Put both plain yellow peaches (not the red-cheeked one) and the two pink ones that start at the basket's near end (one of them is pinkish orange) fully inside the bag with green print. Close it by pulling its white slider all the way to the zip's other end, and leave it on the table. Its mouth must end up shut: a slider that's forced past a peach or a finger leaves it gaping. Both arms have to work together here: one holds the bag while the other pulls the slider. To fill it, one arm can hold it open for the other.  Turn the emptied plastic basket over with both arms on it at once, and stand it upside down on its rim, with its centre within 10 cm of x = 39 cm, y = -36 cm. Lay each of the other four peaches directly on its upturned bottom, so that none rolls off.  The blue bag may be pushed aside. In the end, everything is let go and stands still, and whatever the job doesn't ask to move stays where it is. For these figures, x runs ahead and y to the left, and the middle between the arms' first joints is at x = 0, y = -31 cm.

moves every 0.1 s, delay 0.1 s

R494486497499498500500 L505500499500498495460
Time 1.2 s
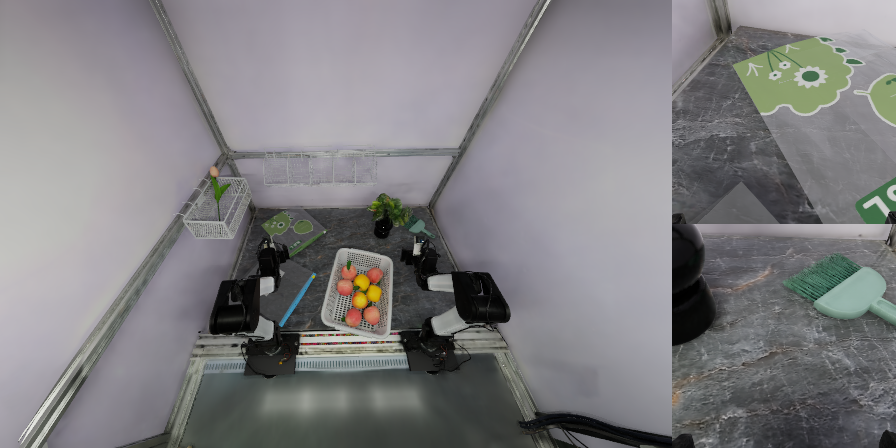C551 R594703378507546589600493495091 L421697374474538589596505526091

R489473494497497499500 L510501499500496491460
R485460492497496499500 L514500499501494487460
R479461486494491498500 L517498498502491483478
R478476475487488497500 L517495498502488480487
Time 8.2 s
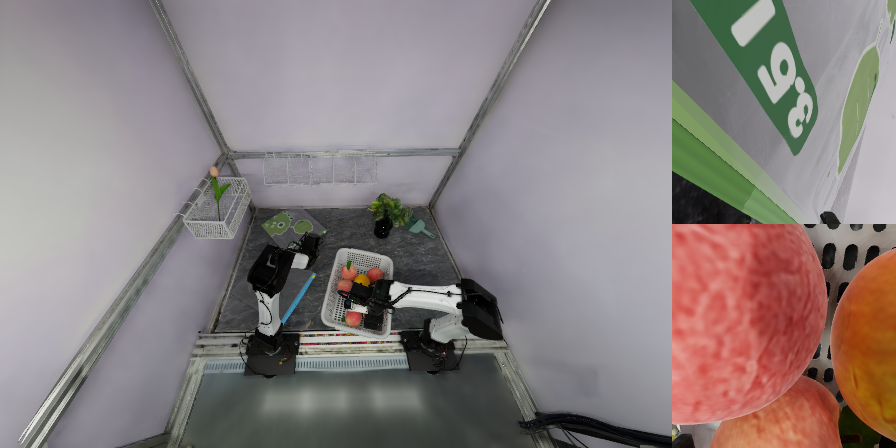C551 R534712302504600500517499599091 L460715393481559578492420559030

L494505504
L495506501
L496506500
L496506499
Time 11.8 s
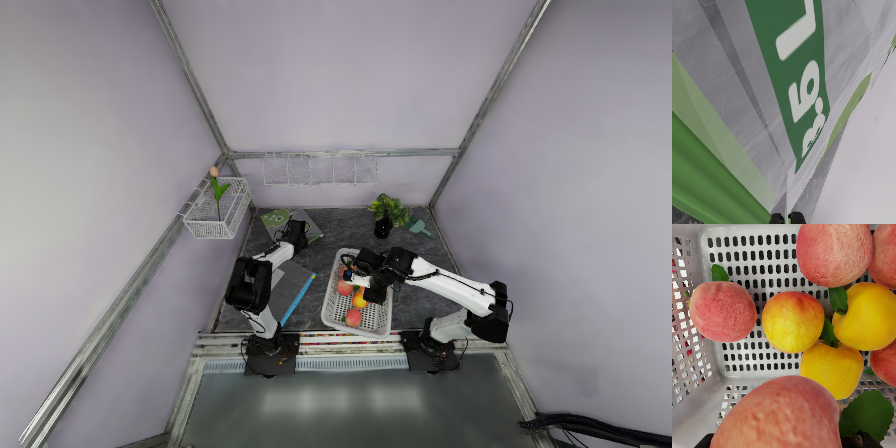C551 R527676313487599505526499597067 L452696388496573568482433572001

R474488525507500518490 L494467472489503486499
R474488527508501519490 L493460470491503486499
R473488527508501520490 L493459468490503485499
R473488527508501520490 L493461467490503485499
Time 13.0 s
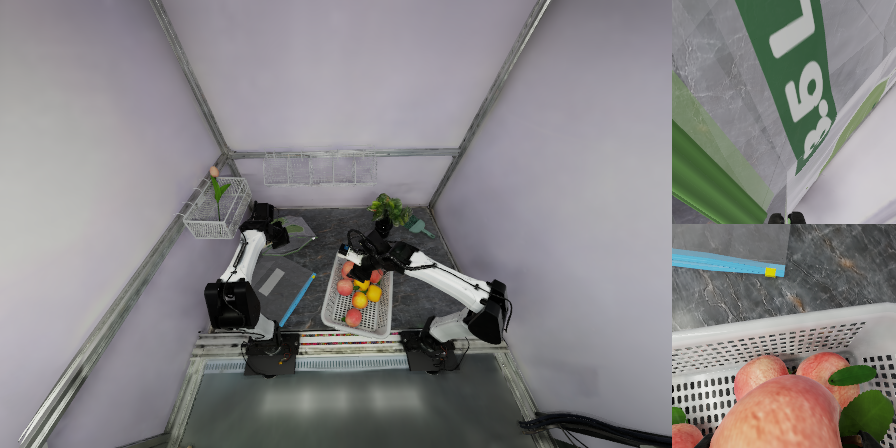C551 R510673338446581522538500593067 L443675372522586546469462587001

R459478546512505528490 L504488494502501498499
R457476544512505529490 L503490495
R456473542513505531490 L502494497
R452470536514506532490 L501498499
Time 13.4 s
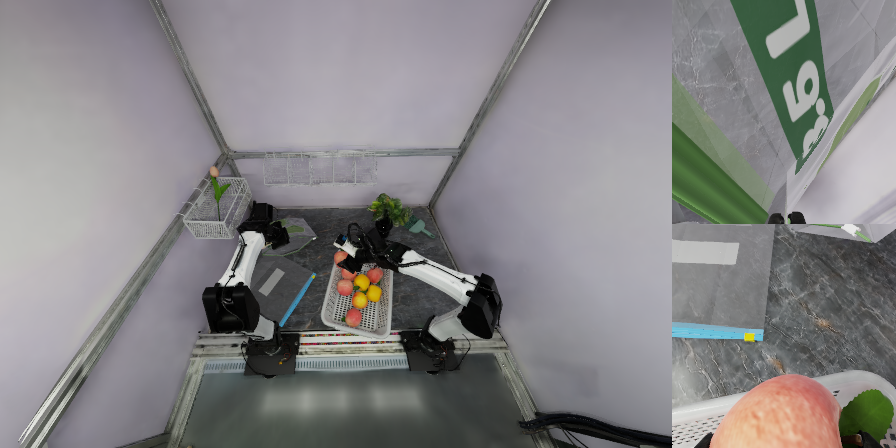C551 R501673349433567530543502590067 L443672370524585547470461587001

R449468531514506533490
R449465522514506532490
R452464513514506530490
R459463507513505526490
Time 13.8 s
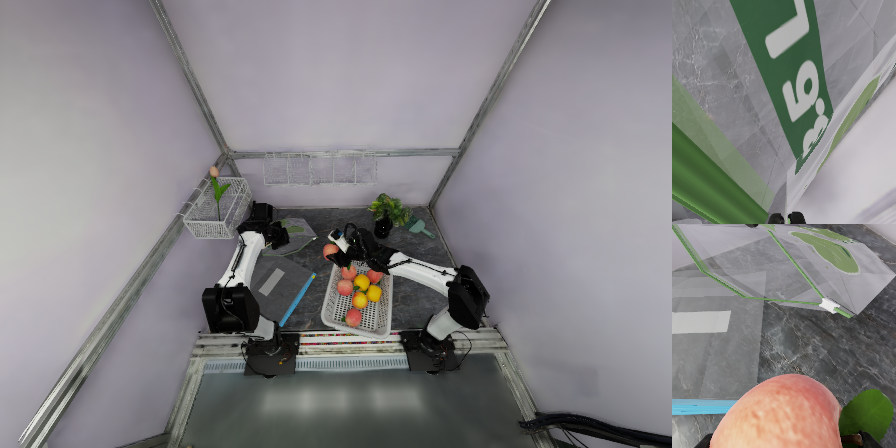C551 R488673355422549538547506588067 L444672370524585547470461587001

R472465507511505521490
R478467508510506518490
R482472507508506516490
R481477504507505515490
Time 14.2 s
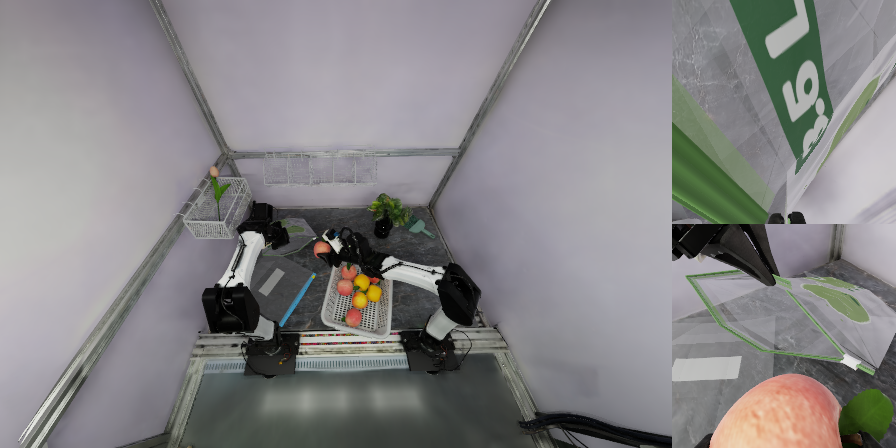C551 R482668356417536543548507587067 L444672370524585547470461587001

R483481502506504513490
R485481502506504512490
R487480502506504512490
R487480502506504512490
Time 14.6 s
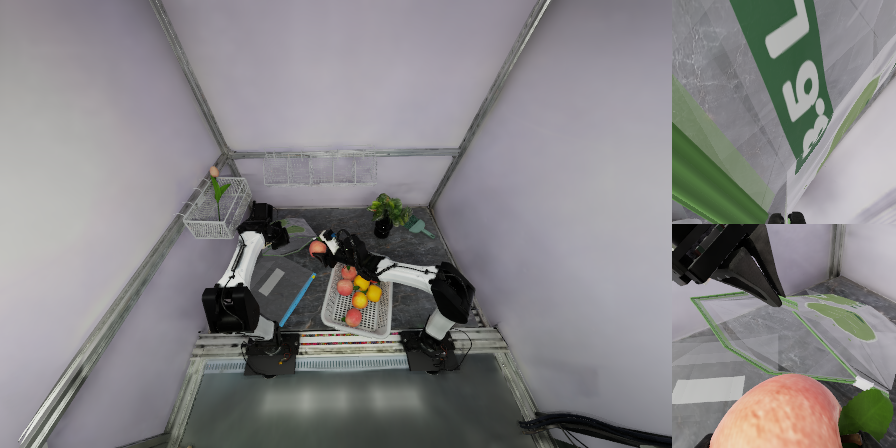C551 R478668355416530545549509587067 L444672370524585547470461587001

R487481502506503511490
R490483502506503510490
R493483502505503508490
R495482502505502508490
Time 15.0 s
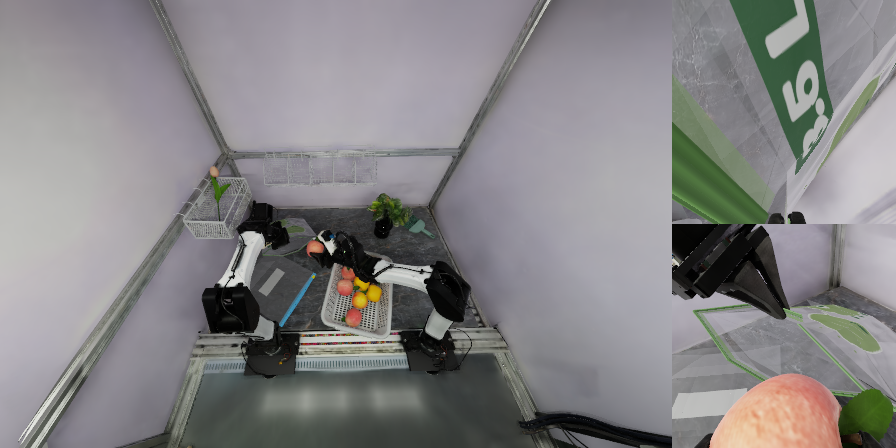C551 R476667356415526546550509586067 L444672370524585547470461587001

R496483501504502507490
R496484501504502507490
R496485501504502507490
R496486500504501506490
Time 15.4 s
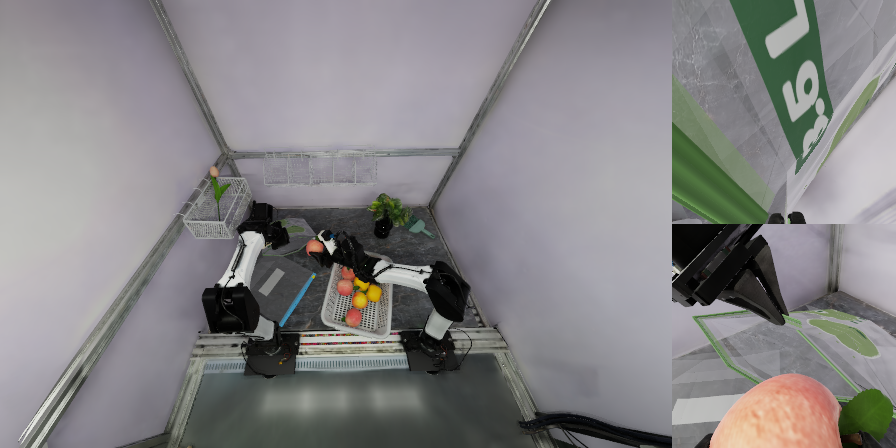C551 R475666356415524548551509586067 L444672370524585547470461587001

R497490500503501504490
R499494501502501503490
R500498501
hold
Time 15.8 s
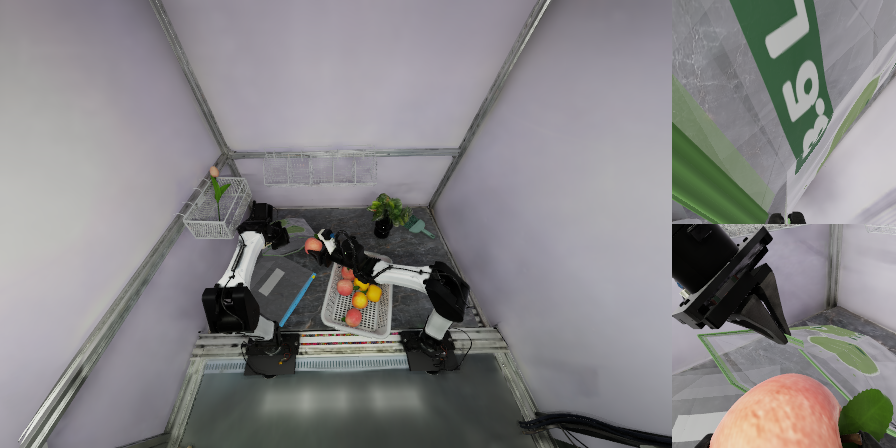C551 R475663356415519549551509586067 L444672370524585547470461587001

hold
hold
hold
R489501501
R478501503
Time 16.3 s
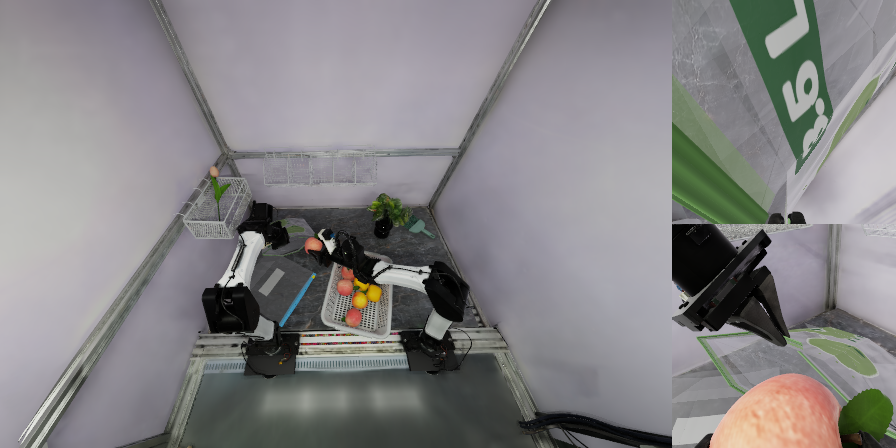C551 R474663356415518549551509585067 L444672370524585547470461587001

R468499505
R465493506
R468492507
R469495508499502500490
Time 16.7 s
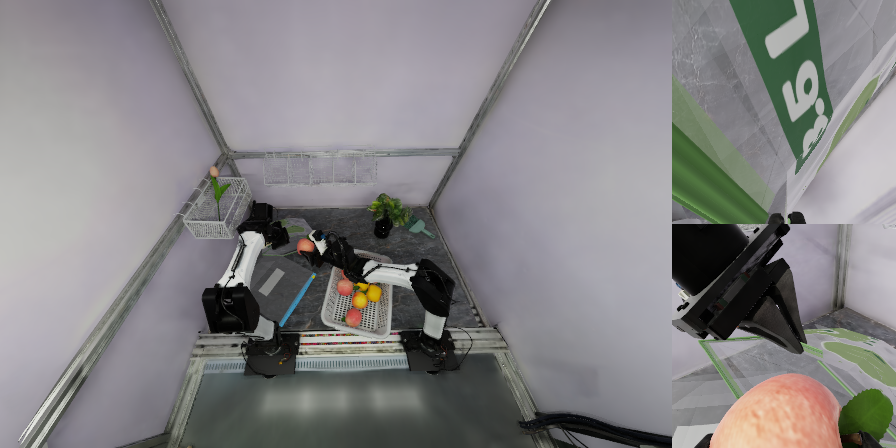C551 R465665357414519548550509586067 L444672370524585547470461587001

R473505511496504499490
R475514513494506498490
R479513514492507498490 L500492500
R481508515491508498490 L500485500
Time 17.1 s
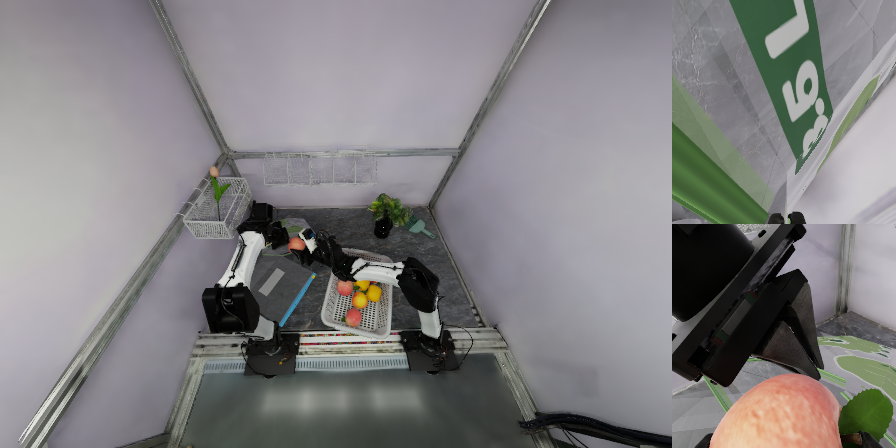C551 R456667360416520550553511584067 L444672370524585547470461587001

R485502515488511498490 L500479500
R488500515486514498490 L500481498
R492503513484515497490 L500487495496500500499
R495510511483515496490 L500493494494500500499
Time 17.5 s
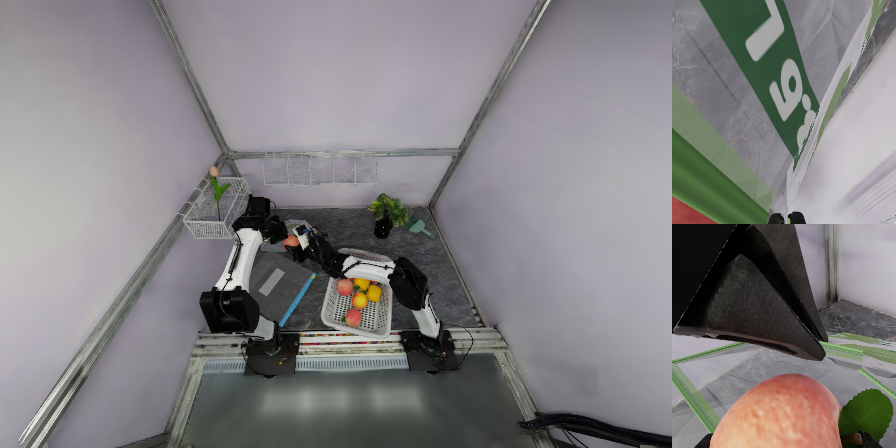C551 R449667364422525557562520576067 L443661371524582552470455584001

R498514510484513495490 L500499495493500500499
R501515507488510495490 L500506496493500500499
R503513506490508496490 L500509497493500500499
R503510505491508496490 L500509497493500500499
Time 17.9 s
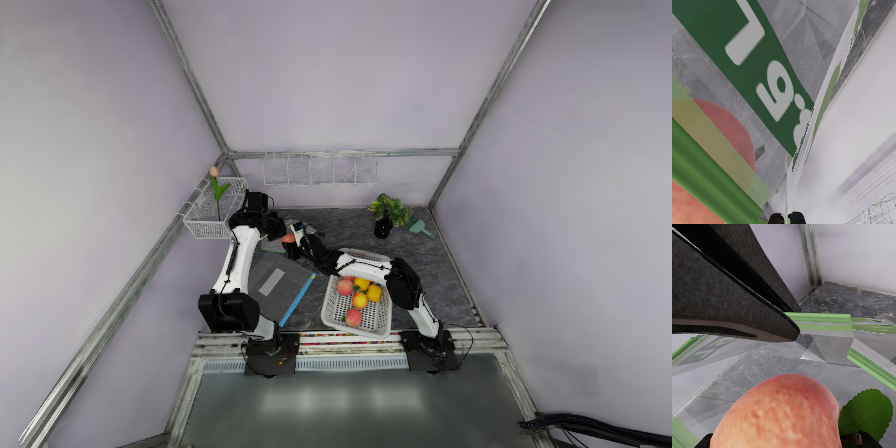C551 R448670366428533561569527567067 L443657371524582552470456584001

R500505505491508497490 L500505499494500500499
R499503505491508497490 L500503499495500500499
R500504504491508497490 L500503499495500500499
R501506502493506497490 L500507499494500500499
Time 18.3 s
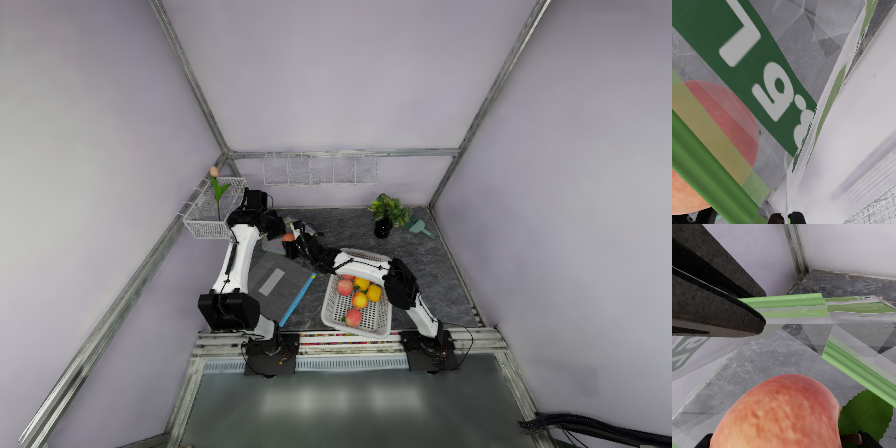C551 R447670368433539564575532559067 L443654370524582552470456584001

R503507501495504496490 L500510500494500500499
R503507501497503496490 L500513500494500500499
R502504501498502497490 L500513500494500500499
R502501502 L500513500495500500499
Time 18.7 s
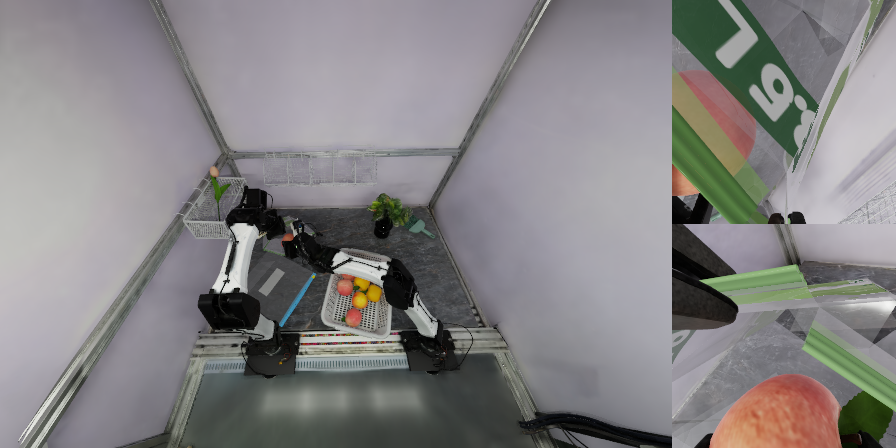C551 R447672368436542564577533555067 L443654370524583551470457585001

L500512500495500500499
R501499501 L500511500496500500499
L500508500497500500499
L501504499
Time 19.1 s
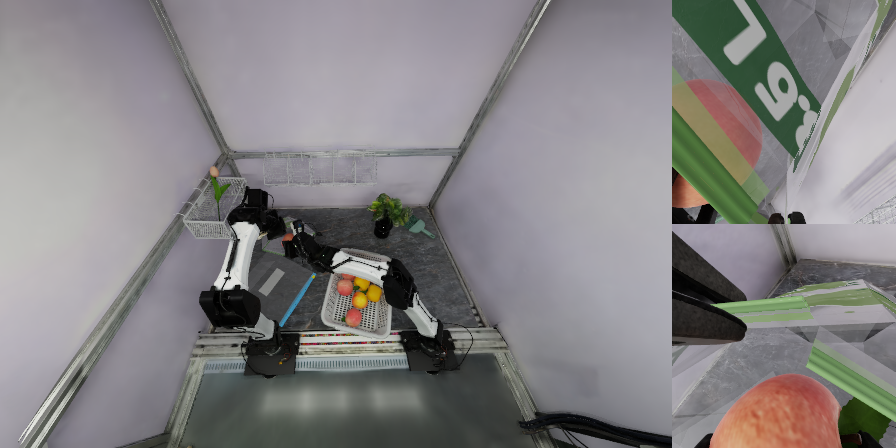C551 R448672368437544564578532554067 L443656370524584548470460586001

L501503499
L501502499
hold
hold
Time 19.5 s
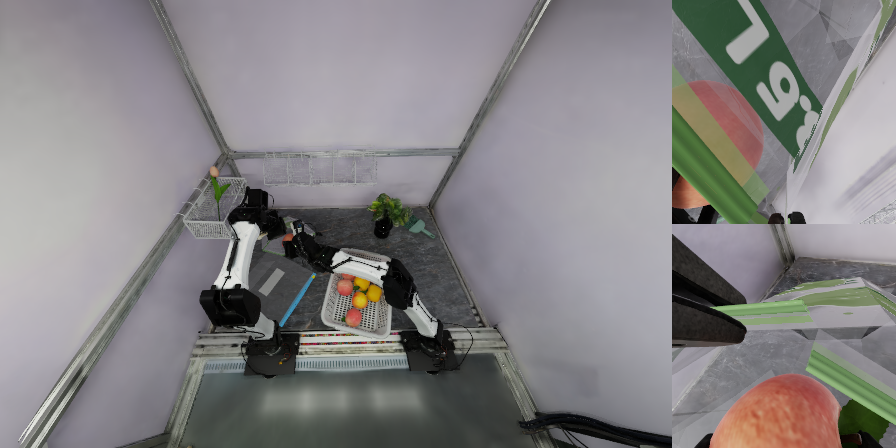C551 R448672368437544564578532554067 L443656370524585548470460586001

hold
hold
hold
hold
hold
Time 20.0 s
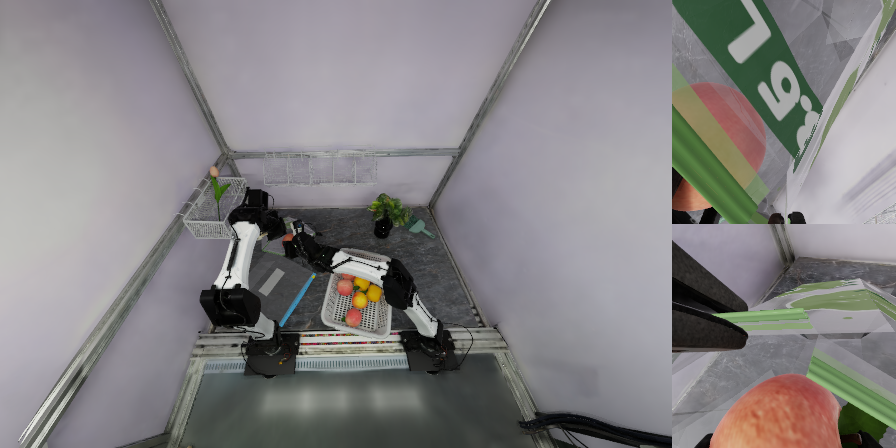C551 R448672368437544564578532554067 L443657370524585547470460587001

hold
hold
R500499500500500500514
R500499500500500500514
R500499500500500500511
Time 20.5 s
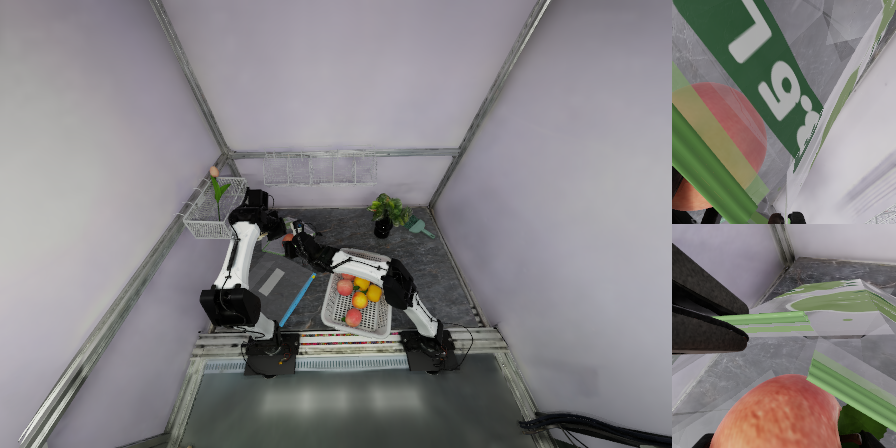C551 R448672368437544564578532554079 L443657370524585547470461587001

hold
hold
hold
hold
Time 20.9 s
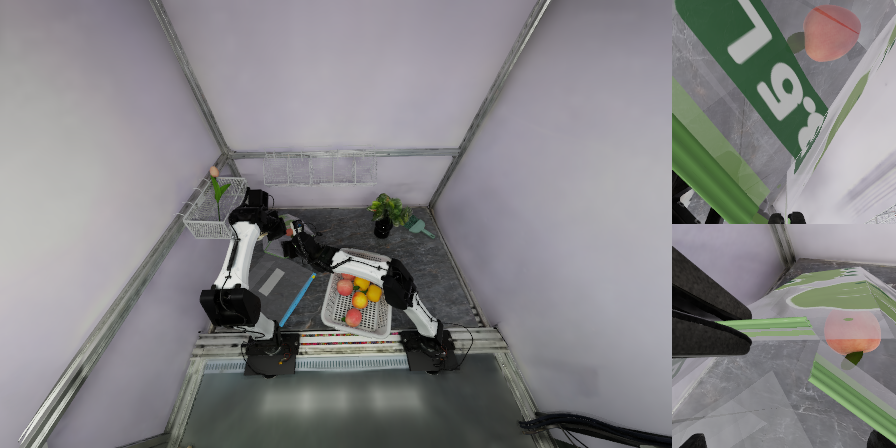C551 R448672368437544564578532554079 L443657370524585547470461587001

hold
R508492493
R516483487
R525476480
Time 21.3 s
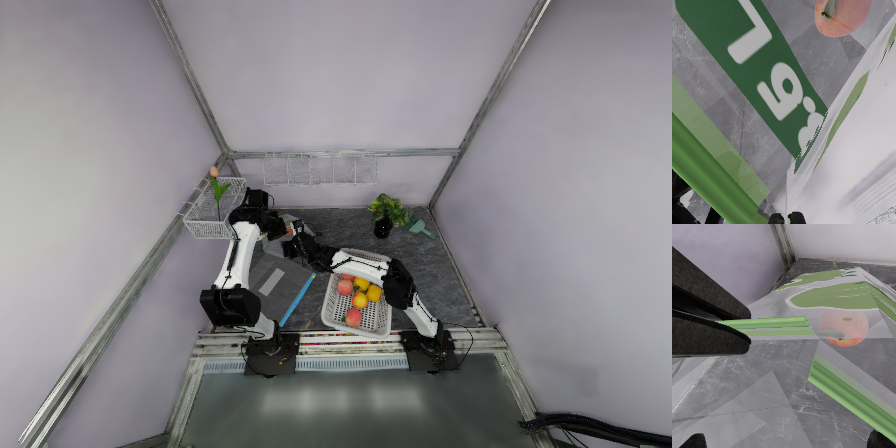C551 R448673368438545564578531554079 L443657370524585547470461587001

R533464476
R538456478502500504500
R542457480502500504500
R544468483501501504500
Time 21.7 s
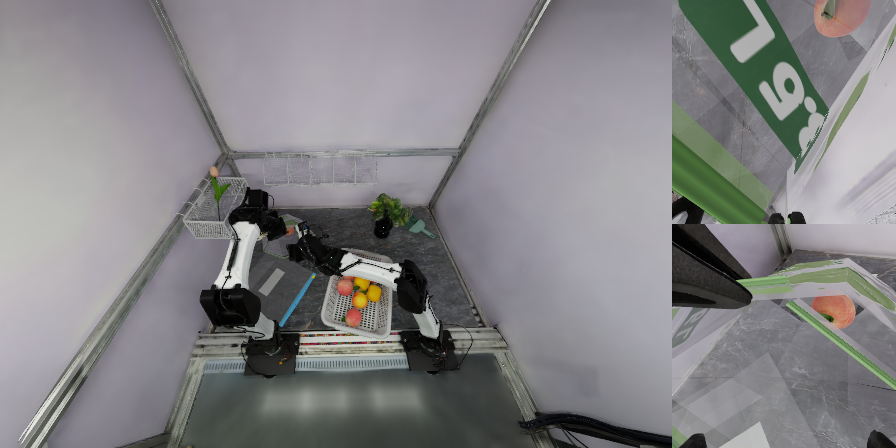C551 R456667361438547563578530554079 L443657370524585547470460587001

R543475485501501503500
R543483483499501502500
R542486481497501501500
R539491476492502499500
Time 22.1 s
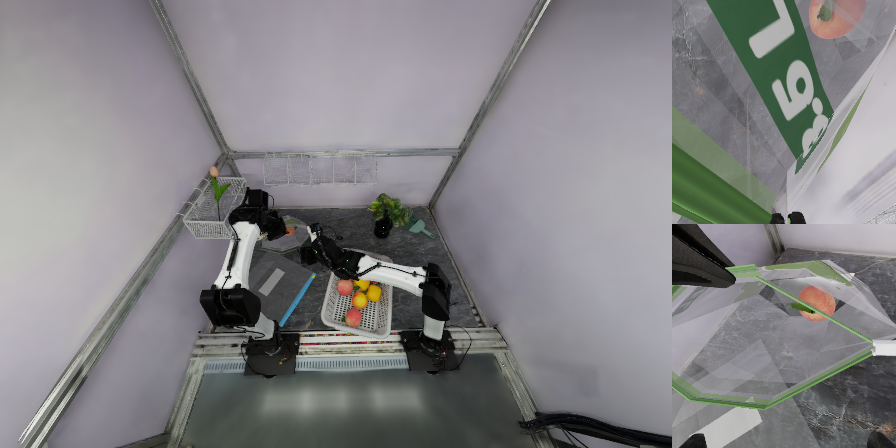C551 R470663355439548563579530554079 L443657370524585547470460587001

R537498471488502496500
R535508467484503494500
R536518464481503491500
R536523460480503489500
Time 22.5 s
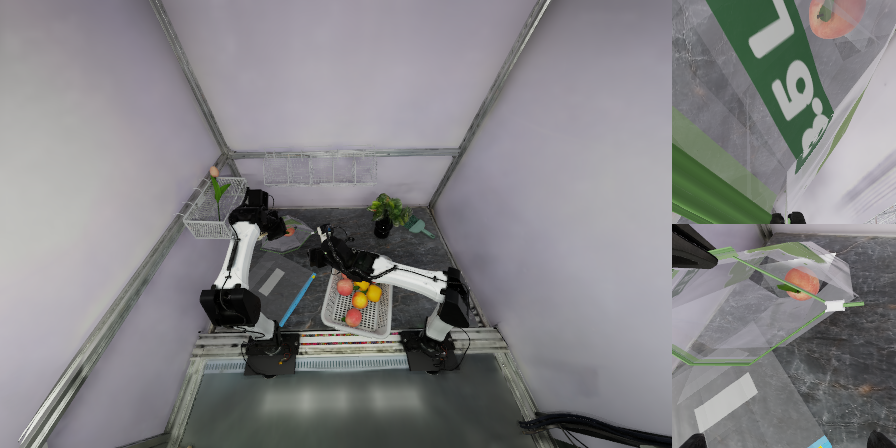C551 R479662348443557559582533547079 L443657370524585547470460587001

R537524459479503489500
R538523459478503489500
R538521458478503490500
R538521457478503489500
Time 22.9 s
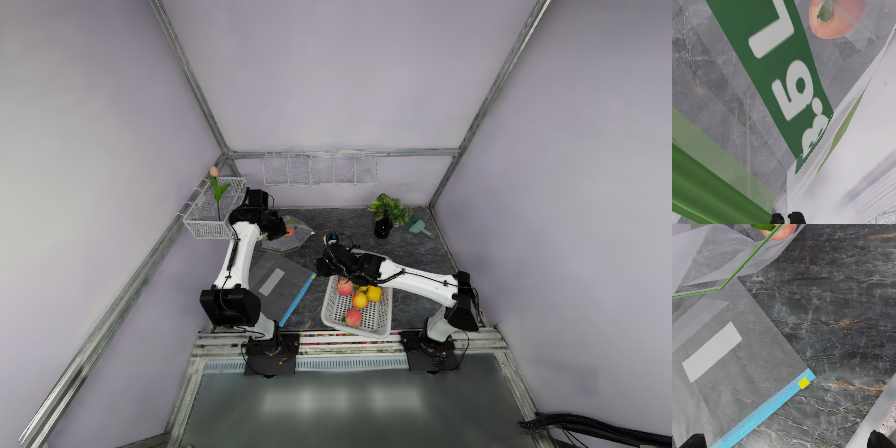C551 R486667339451571550586532539079 L443657370524585547470460587001

R537520456478503490500
R538519456478503490500
R538518457478504490500
R539518457478504490500
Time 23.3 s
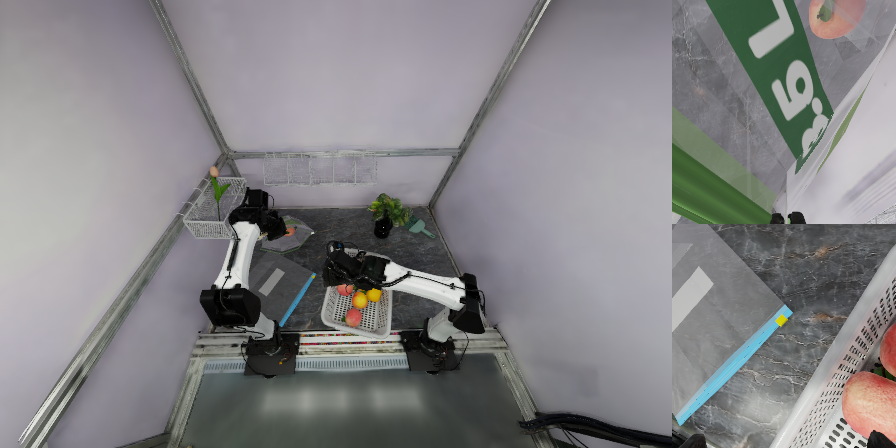C551 R496673327461585536591530529079 L443657370524585547470460587001

R539520456477503489500
R539521455477503489500
R540521454477503489500
R532515465482502492500
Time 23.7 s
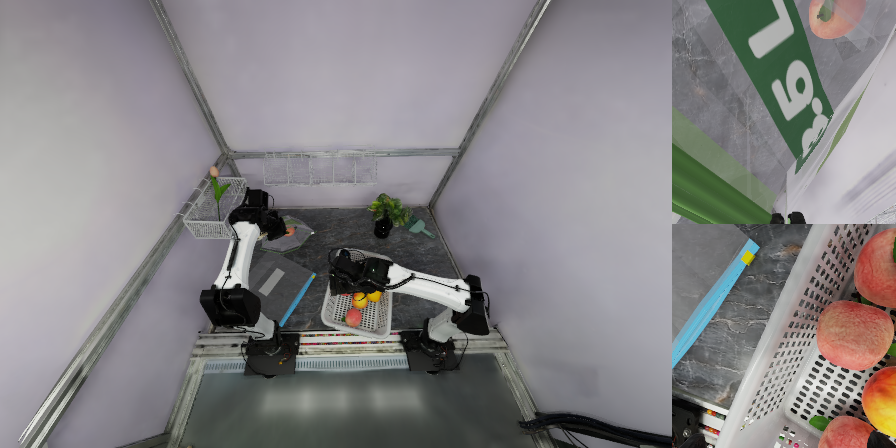C551 R503678319469593522594526521079 L443657370524585547470460587001

R530512467484502492500
R527510470485502493500
R528511469485502493500
R524508475488502495500
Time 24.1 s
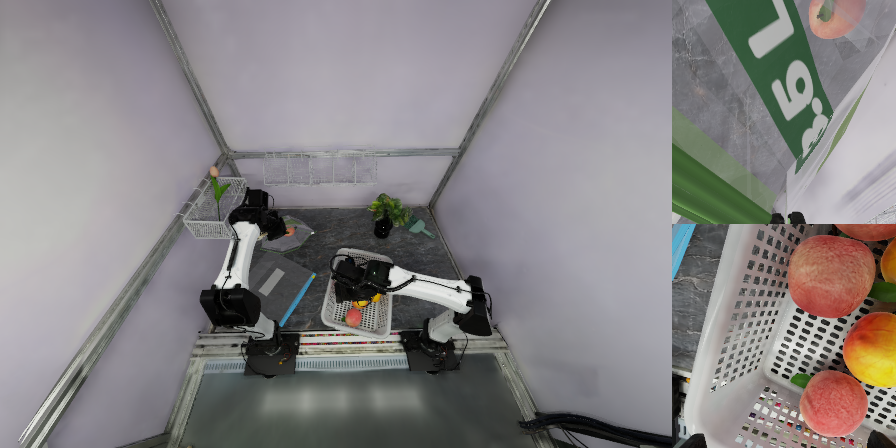C551 R509682311477597510596522515079 L443657370524585547470460587001

R522506477489501495500
R520505479490501496500
R520505479490501496500
R520505480491501496500
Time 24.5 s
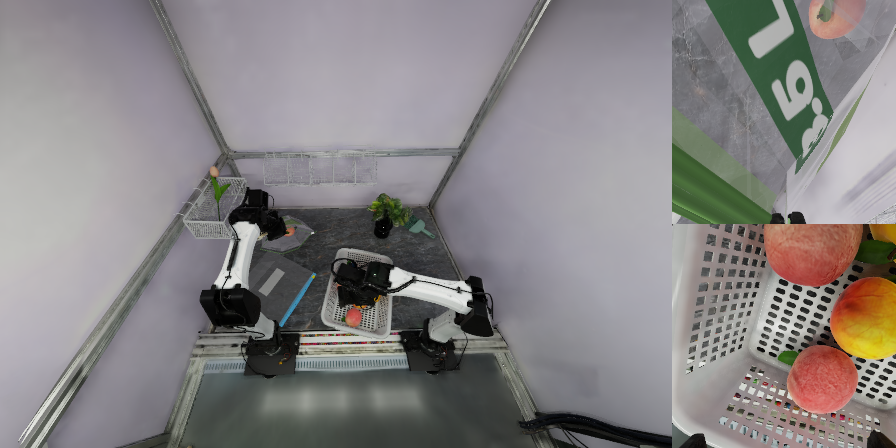C551 R512685307481598502597519511079 L443657370524585547470460587001

R519504481492500496500
R519503482492500496500
R519503482492500496500
R519503483493500496500
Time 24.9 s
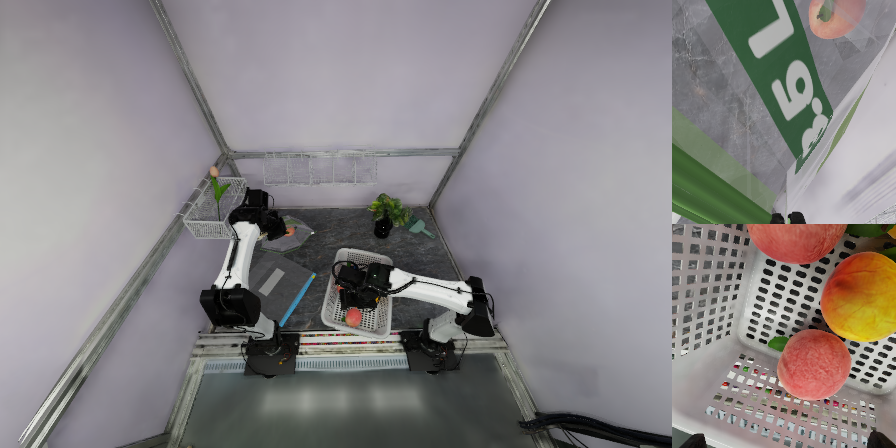C551 R514686304483598497598518510079 L443657370524585547470460587001

R517502485494500497500
R515501487495500498500
R514500489496500498500
R513500490496500498500
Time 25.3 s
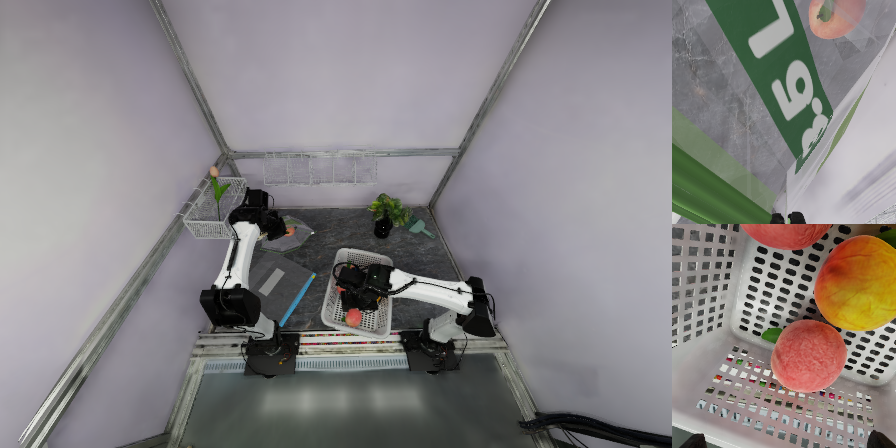C551 R515687303483599495598517509079 L443657370524585547470460587001

R513500490496500498500
R513500490496500498500
R511499492497500498500
R507500495
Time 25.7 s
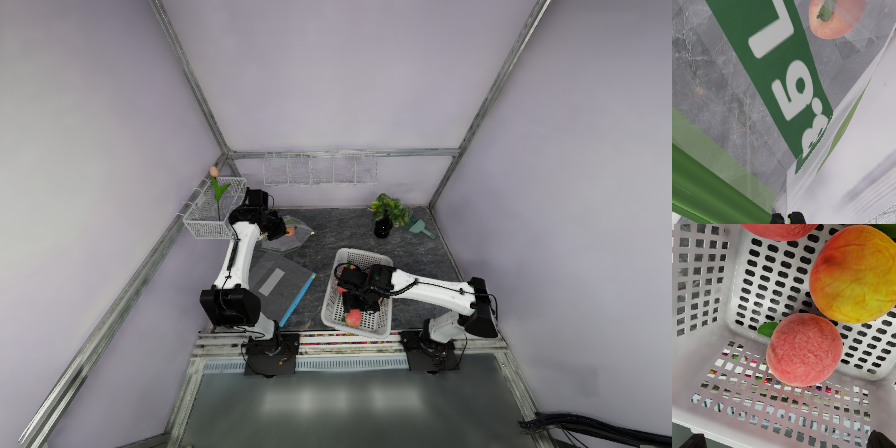C551 R517686301484598493598517508079 L443657370524585547470460587001

R504501497
R502502499
hold
hold
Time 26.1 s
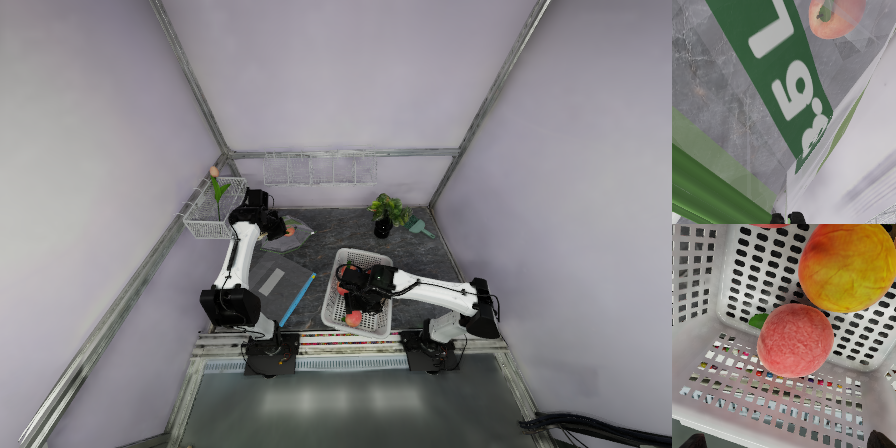C551 R518687300485599492598516508079 L443657370524585547470460587001

hold
hold
R498513501500500501511
R498526501500500501511
R496536501501500501506
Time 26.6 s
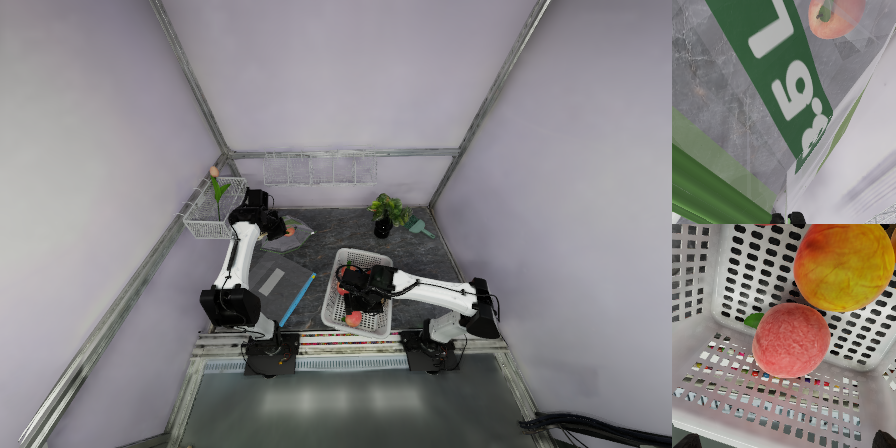C551 R520690300488599491599513508090 L443657370524585547470460587001

R491537503501500503500
R486533505502500505500
R485531505502500504500
R485527504502500504500
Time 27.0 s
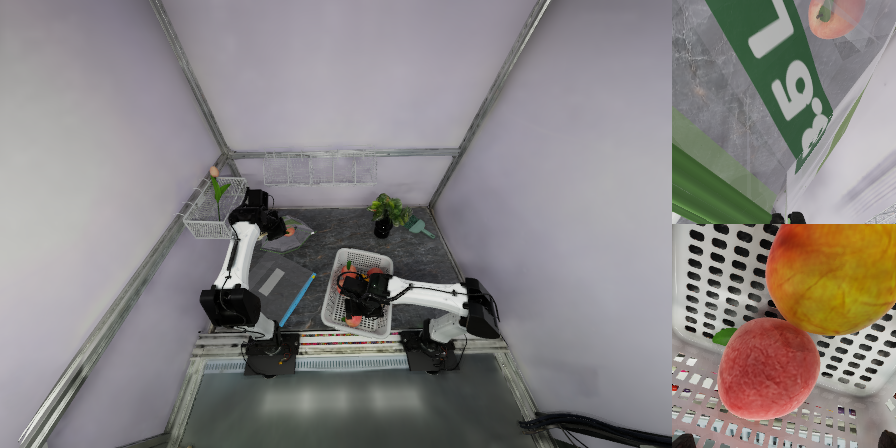C551 R521700299488599491599513508090 L443657370524585547470460587001

R487519504501500503500
R488515504501500503500
R490514504
R492516503
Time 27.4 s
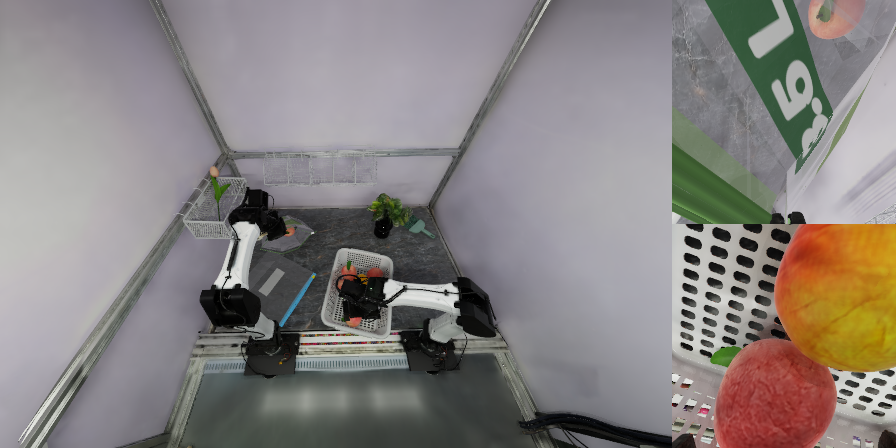C551 R519706300486599492599515509090 L443657370524585547470460587001

R494516502
R494515502
R494514502
R494514501
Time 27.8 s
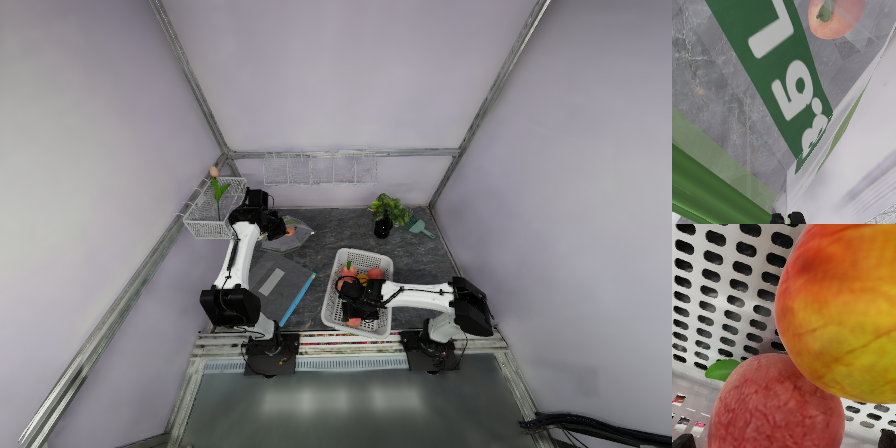C551 R518710300486599492598515509090 L443657370524585547470460587001

R495512501
R495509501
R496507501
R496506501
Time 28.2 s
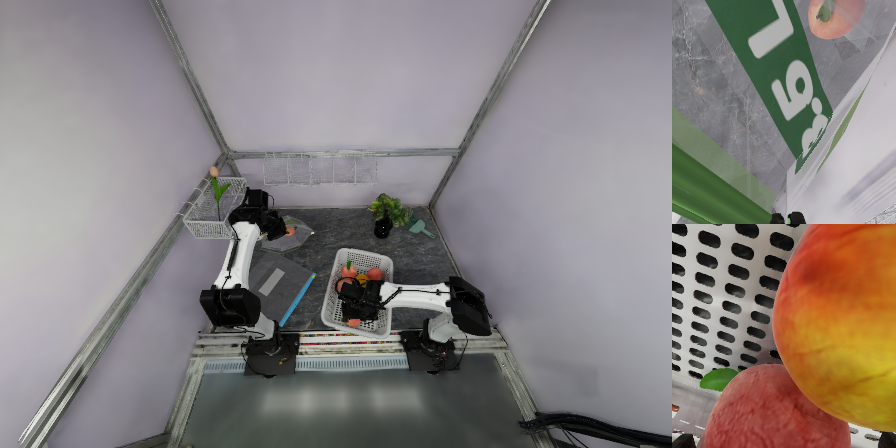C551 R518711300485599492598515509090 L443657370524585547470460587001

R497506501
R497506501
R497505501
R498504501
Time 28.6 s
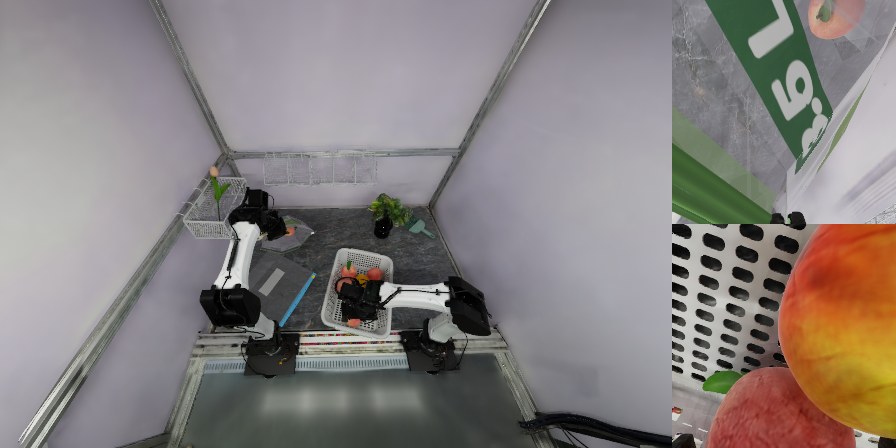C551 R517712300485599492598516509090 L443657370524585547470460587001

R498502501
hold
hold
hold
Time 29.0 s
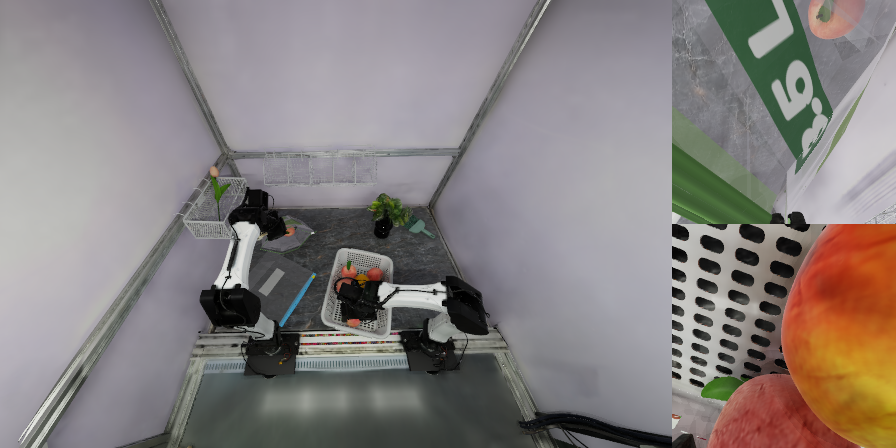C551 R517713300485599492598515509090 L443657370524585547470460587001

hold
R500499500500500500462
R500499500500500500462
R500500500500500500480
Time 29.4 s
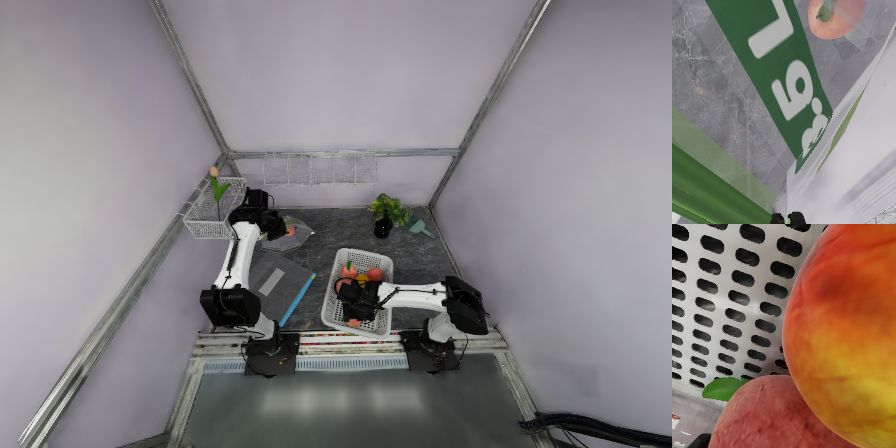C551 R517713300485599492598516509065 L443657370524585547470460587001

R500499500500500500488
R500499500500500500488
R500500500500500500488
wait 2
R502478501
R504456501
R504435502
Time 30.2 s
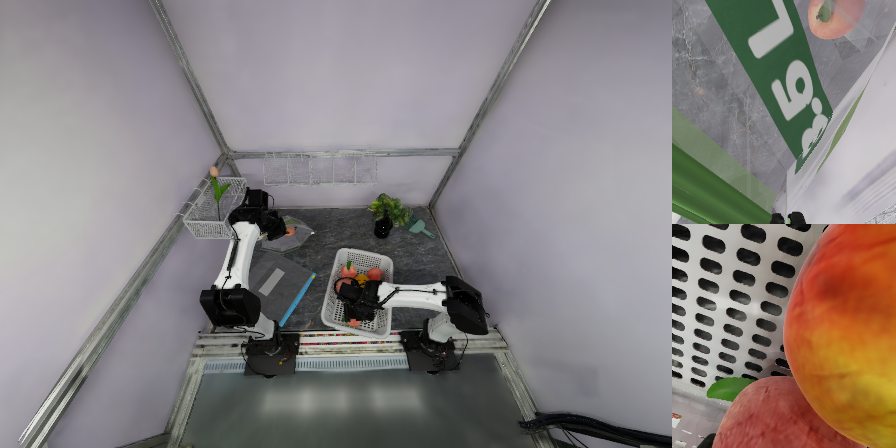C551 R517710300486599491599514509065 L443657370524585547470460587001

R507424502
R512425502501499500490
R518430501501499497490
R515442513506496499490
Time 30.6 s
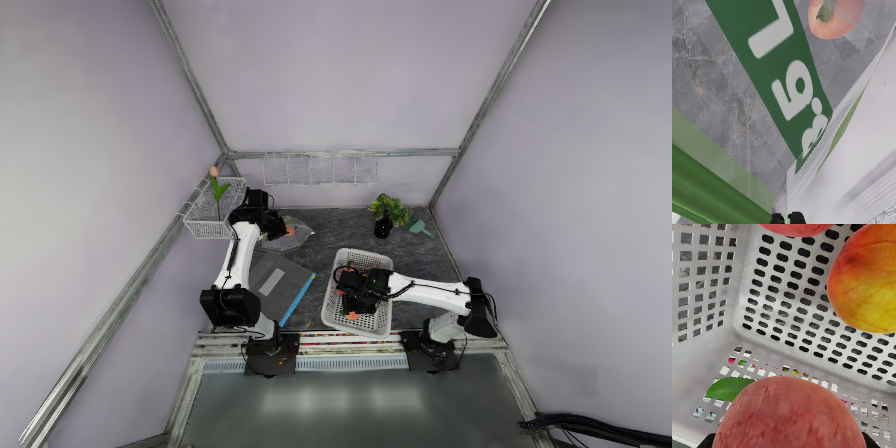C551 R514689301480598493597521509065 L443657370524585547470460587001

R511452524512494501490
R505466535517492504490
R499474540521491506490
R493477544523490509490
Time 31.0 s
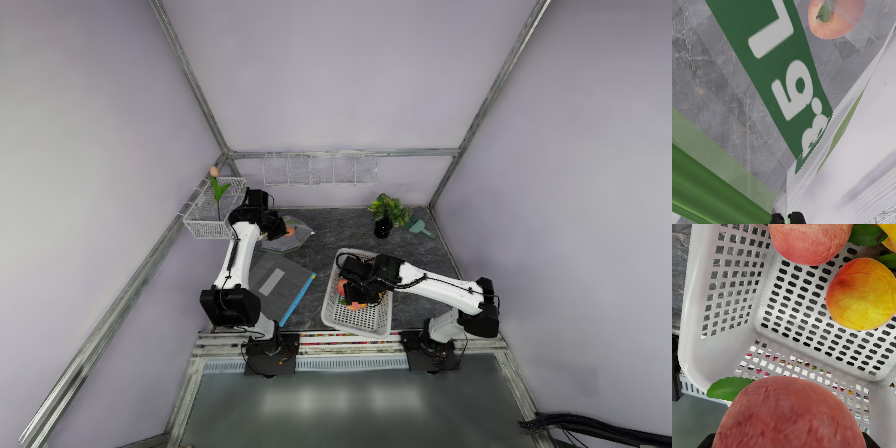C551 R514675308478597501596522516065 L443657370524585547470460587001

R487475547525489512490
R483471549526489514490
R481470550527489515490
R480470550527489515490
